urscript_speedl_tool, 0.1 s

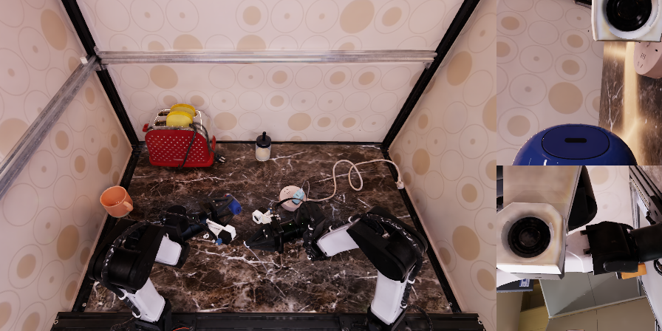R 12 726 314, -95 0 -32, 8 97 -24, 9. L -54 743 445, 83 5 55, 10 96 -25, 55. Camera 885, 0 77 64, 100 -1 0

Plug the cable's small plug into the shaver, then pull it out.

speedl(in_tool([-0.001, -0.005, 0.002, 0.00, 0.10, -0.04]), a=5) # right
rq_move(255) # right
speedl(in_tool([0.003, 0.004, -0.001, 0.00, 0.00, 0.00]), a=5) # left
rq_move(216) # left
